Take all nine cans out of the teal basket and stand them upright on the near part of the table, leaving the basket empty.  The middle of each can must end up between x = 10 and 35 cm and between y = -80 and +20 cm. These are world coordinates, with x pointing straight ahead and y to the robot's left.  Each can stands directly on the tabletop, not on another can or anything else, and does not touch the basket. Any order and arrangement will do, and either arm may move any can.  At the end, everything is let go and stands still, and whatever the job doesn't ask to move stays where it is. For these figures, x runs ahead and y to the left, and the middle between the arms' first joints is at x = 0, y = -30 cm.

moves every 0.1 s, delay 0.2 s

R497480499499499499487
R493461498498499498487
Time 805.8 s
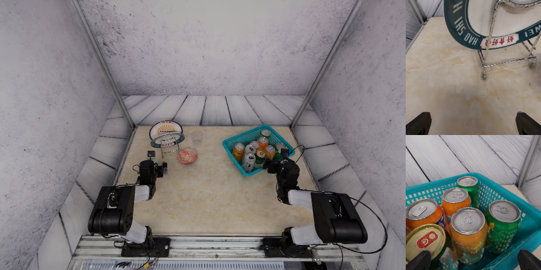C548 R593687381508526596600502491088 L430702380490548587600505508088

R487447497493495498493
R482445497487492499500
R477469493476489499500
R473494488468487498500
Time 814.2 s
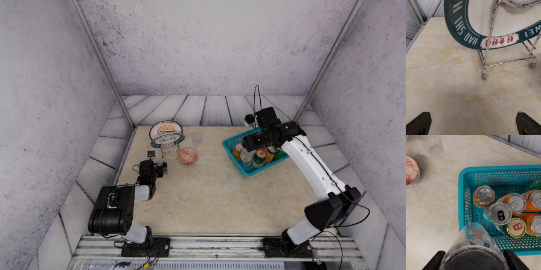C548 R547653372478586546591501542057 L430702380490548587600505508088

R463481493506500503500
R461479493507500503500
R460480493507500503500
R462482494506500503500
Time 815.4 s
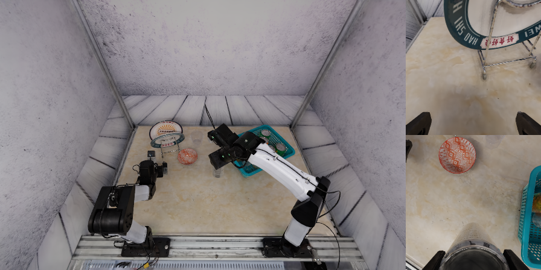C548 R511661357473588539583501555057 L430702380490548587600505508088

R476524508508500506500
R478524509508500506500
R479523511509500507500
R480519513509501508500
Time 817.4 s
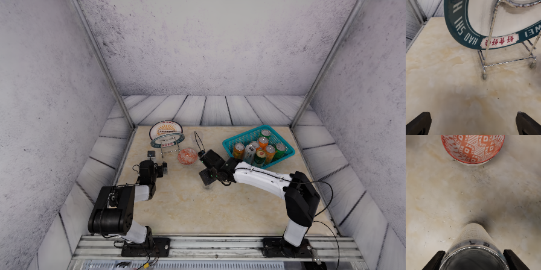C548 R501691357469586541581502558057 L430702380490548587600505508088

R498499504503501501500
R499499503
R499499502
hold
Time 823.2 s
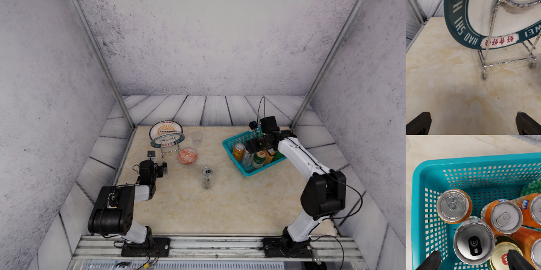C548 R562680391481585549593500535066 L430702380490548587600505508088

R497512506
R498515504
R498516503
R498516502
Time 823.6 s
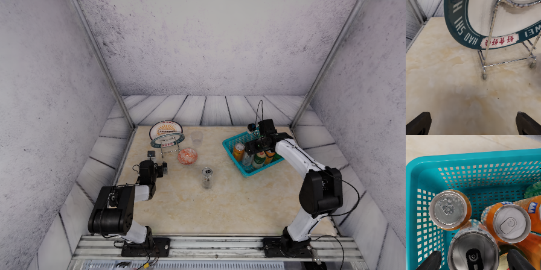C548 R562683392481585550593500535066 L430702380490548587600505508088

R498515502
R498515502
R498514502
R498512501
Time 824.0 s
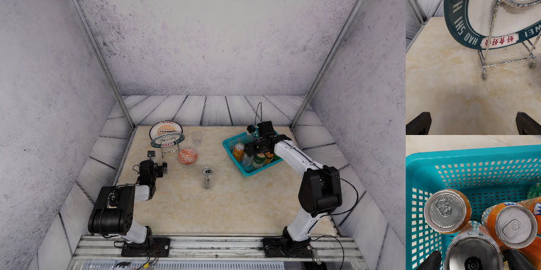C548 R562686393481584550593500535066 L430702380490548587600505508088

R498509500
R499507500
R499507499
R499507499
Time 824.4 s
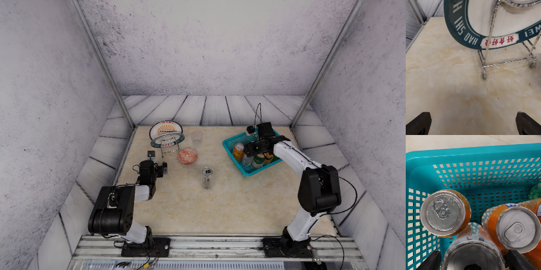C548 R561688394481584551593500535066 L430702380490548587600505508088

R499507498
R499505499
R499503500
hold
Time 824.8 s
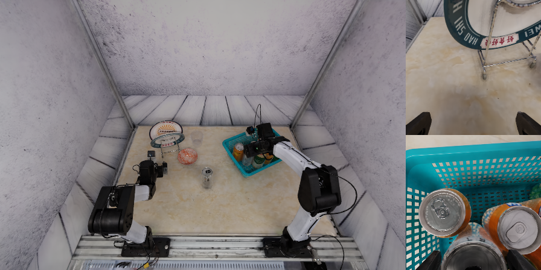C548 R561689393481584550593500536066 L430702380490548587600505508088

hold
hold
hold
R500501499499500499495
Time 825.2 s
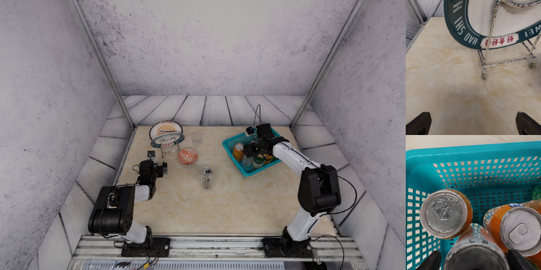C548 R561689393481584551594500535066 L430702380490548587600505508088

R500501499499500499495
R500500499499500499490
R501499499500500500490
R501499499500500500490
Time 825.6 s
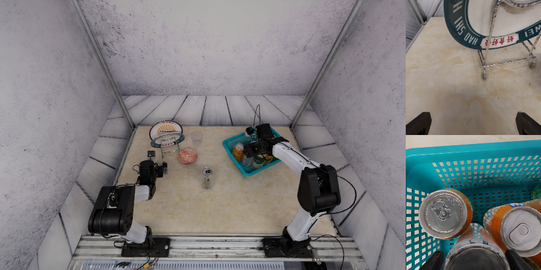C548 R561690393482584551594499535058 L430702380490548587600505508088

R500499499500499500490
R500499499500499500495
R500499499500499500495
R498480496500499501495
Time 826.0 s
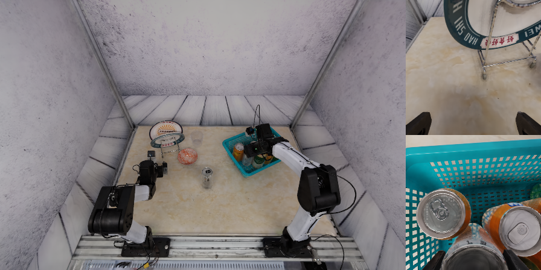C548 R561690393482584551594499535057 L430702380490548587600505508088

R496461492500500501505
R493440489500499501500
R491421492504498501500
R493428498507499502500
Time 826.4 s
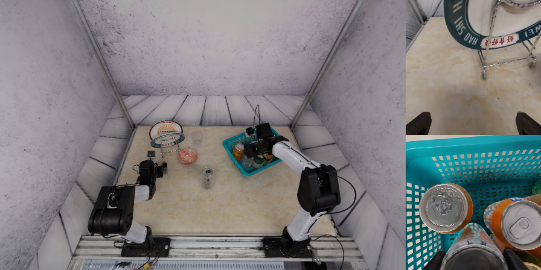C548 R561688390483588545594501535057 L430702380490548587600505508088

R490427493508498502500
R488427484506497502500
R478424474506496502500
R471422469507496502500
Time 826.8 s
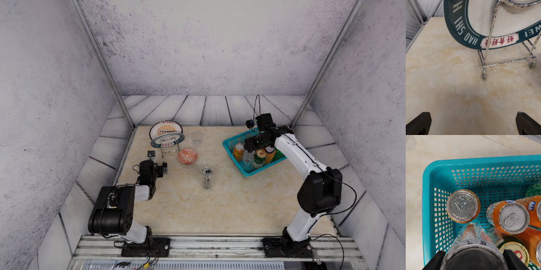C548 R557672388481588544592501538057 L430702380490548587600505508088

R470436465507496502500
R472449463506497502500
R477459466506499503500
R477467469506500503500
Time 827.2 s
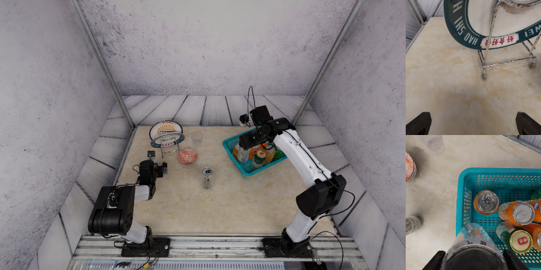C548 R545657379477587543589501546057 L430702380490548587600505508088

R475470471508500504500
R475473473509500505500
R478487475509500505500
R480499481508501505500
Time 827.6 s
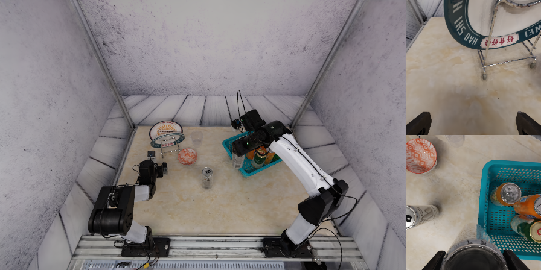C548 R536655367476589540587501550057 L430702380490548587600505508088

R481506487509501505500
R482509496510501506500
R483510502512501508500
R484509506513501509500
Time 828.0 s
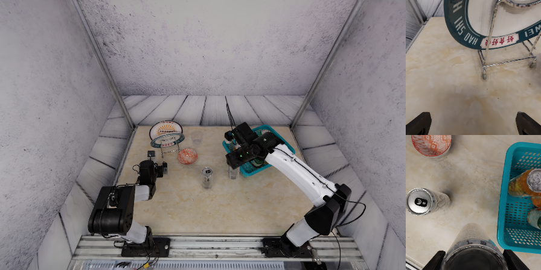C548 R531666357477591535585500553057 L430702380490548587600505508088

R485509510514501509500
R484510512514500509500
R485508514514500510500
R487495515513501510500
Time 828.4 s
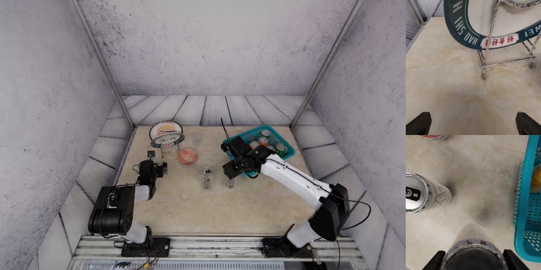C548 R529680354478591535584500554057 L430702380490548587600505508088

R487490517513501510500
R486487517514501510500
R487491516513501509500
R490491513511501508500
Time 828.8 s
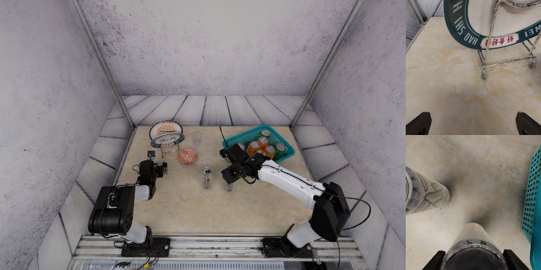C548 R528687354476590537584500555057 L430702380490548587600505508088

R490487514511501508500
R489485515511501508500
R491488513509501507500
R493491511508501506500
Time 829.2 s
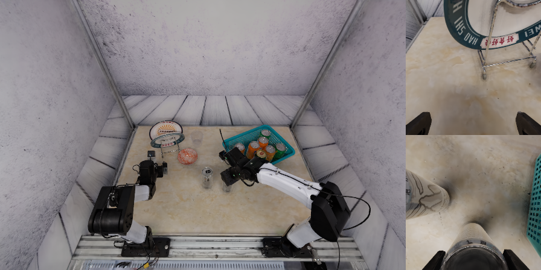C548 R527691355474589539584500555057 L430702380490548587600505508088

R494494510507501505500
R495497508506501504500
R496498507506501503500
R497498506505501503500
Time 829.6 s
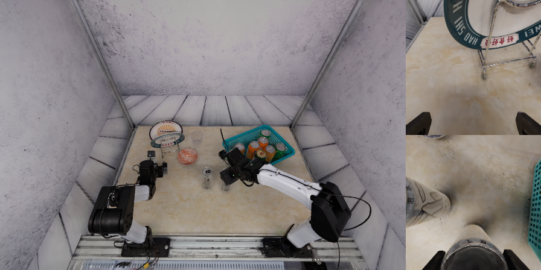C548 R526690356472587541584501555057 L430702380490548587600505508088

R498498505504501502500
R498498504503501502500
R499498504503501501500
R499498504503501501500
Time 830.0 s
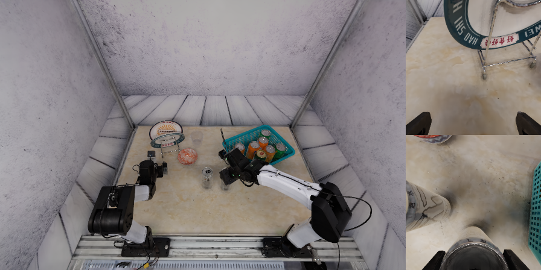C548 R525690357471586543584501555057 L430702380490548587600505508088

R499498503
R500498503
R500498502
R501499501
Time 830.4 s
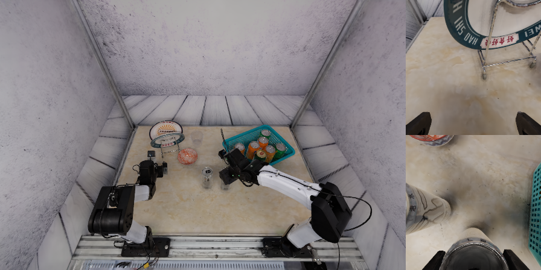C548 R525690357470585544584501555057 L430702380490548587600505508088

R501498501
hold
hold
hold
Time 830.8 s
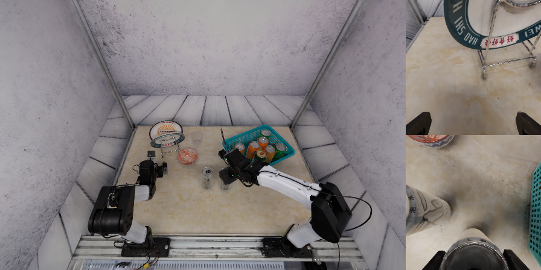C548 R525690357470584545584501554057 L430702380490548587600505508088

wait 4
R501499501500501500517
R501499501500501500517
R500481500500500500511
R499463498
R508448503498506501506
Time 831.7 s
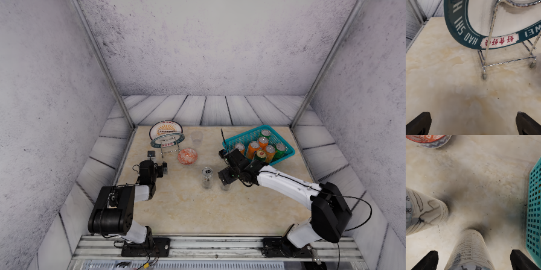C548 R526690358472584546585499553073 L430702380490548587600505508088

R518443508497512501506
R532464511494518499500
R543488512491521497500
R538506506490517496500
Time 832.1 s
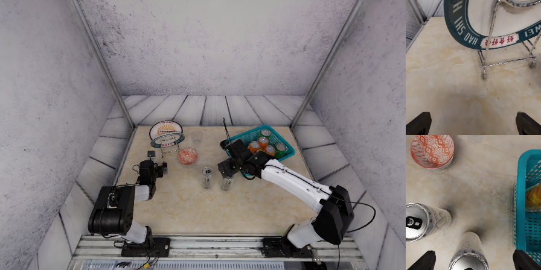C548 R527671363473582551589501546078 L430702380490548587600505508088

R536509508489517497500
R533506512490518498500
R536504518491522499500
R537506519491524499500
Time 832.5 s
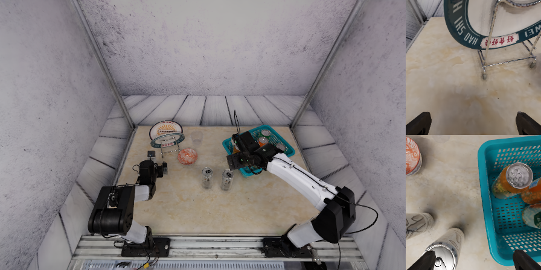C548 R540671367485586550596501528078 L430702380490548587600505508088

R537508517490524500500
R537508517490524500500
R539508518490524501500
R539508518490524501500
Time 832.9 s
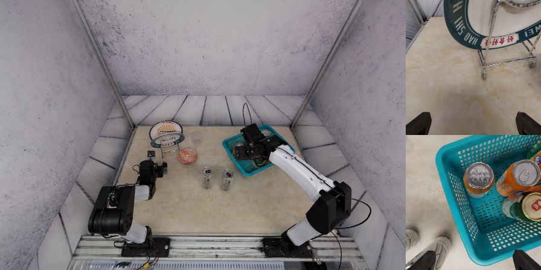C548 R552671374498588547600501502078 L430702380490548587600505508088

R526508510491516501500
R526510509492515501500
R526512509492514501500
R527512512492514501500
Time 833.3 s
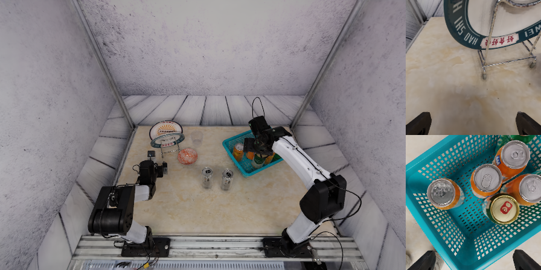C548 R564671381506590543598502481078 L430702380490548587600505508088

R520511509493511501500
R514515504494507501500
R509516502494505501500
R509518503494504501500
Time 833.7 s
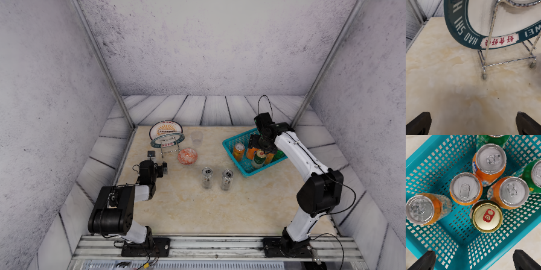C548 R571673385511591539595502469078 L430702380490548587600505508088

R509521504494504501500
R508520504495504501500
R506518504496503501500
R504518504496503501500
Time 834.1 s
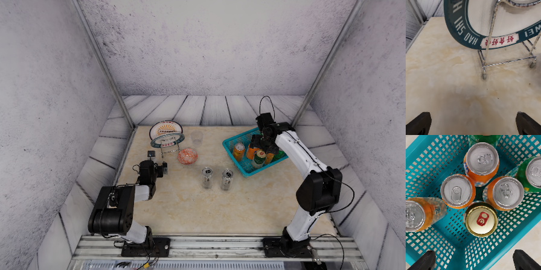C548 R574675386512592537594502465078 L430702380490548587600505508088

R505520504495502501500
R506521504495503501500
R505519502495502501500
R502517500495501501500
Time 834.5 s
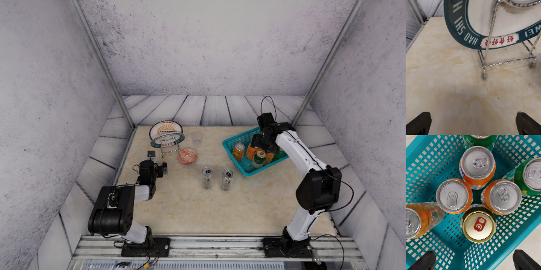C548 R576676387513592537593502463078 L430702380490548587600505508088

R500515499495500501500
R499515499495500501500
R499515499495500501500
R499515499495500501500
R499513499496500501500
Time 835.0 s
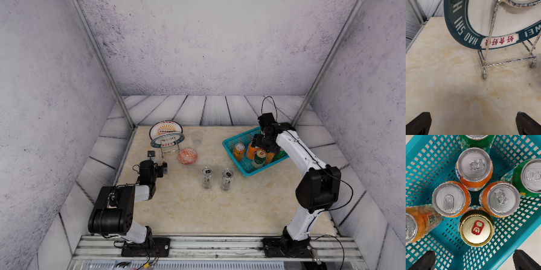C548 R576677388513592537593502462078 L430702380490548587600505508088

R499508498497500501500
R499503498
hold
hold
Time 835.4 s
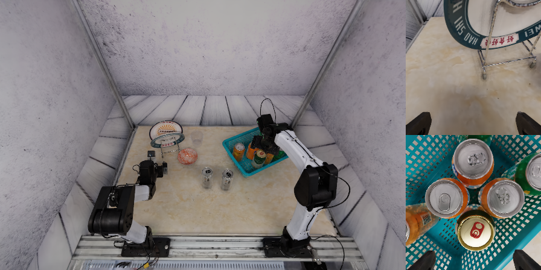C548 R576680388513593534592501462078 L430702380490548587600505508088

hold
hold
R502514501
R504524503
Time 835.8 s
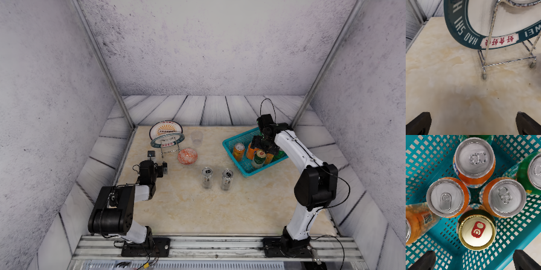C548 R576680388512593534592501462078 L430702380490548587600505508088

R504530505
R503526509
R500514511504499501500
R499510510504499500500
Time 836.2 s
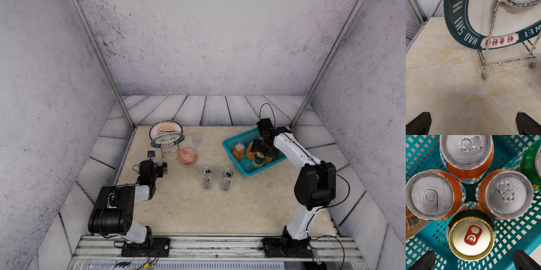C548 R578690386513595530592500461078 L430702380490548587600505508088

R499508509504499500500
R499510507503499500500
R500511506
R500510506
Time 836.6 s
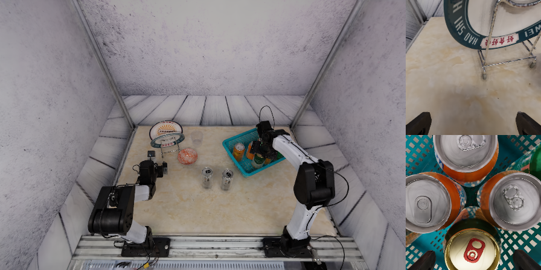C548 R578693388513594532592501460078 L430702380490548587600505508088

R500508506
R499508505
R499507505
R499505504
